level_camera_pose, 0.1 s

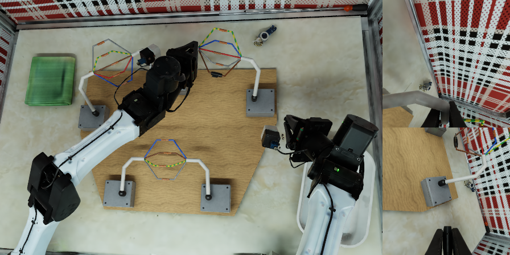R 121 791 223, -40 59 70, 29 -65 71, 10. L -106 788 431, 37 35 86, 11 -94 33, 10. Camera 942, -14 95 26, 99 14 0
R530698306460559570529435571010 L473697358537535586511406533010

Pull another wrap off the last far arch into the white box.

R538703297472571565532443576000 L473696358536534587510406533000
